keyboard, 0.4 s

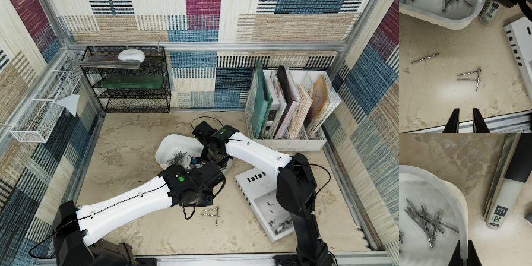R 55 787 475, -4 96 27, 94 13 -32, 5. L 3 713 296, 17 94 31, 99 -16 -5, 16. Camera 886, 0 78 62, 100 0 0

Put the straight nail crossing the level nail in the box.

R> x5 L> d48 f83 s28 k4 e7 j7 z2
